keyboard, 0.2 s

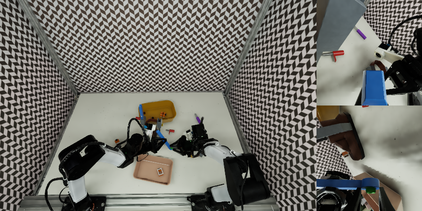R 75 820 371, -75 63 20, 53 75 -39, 23. L 22 787 399, 85 25 46, 50 -66 -57, 12. Camera 892, -1 77 63, 100 1 0

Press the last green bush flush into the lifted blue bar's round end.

R> x1 L> r1 x12
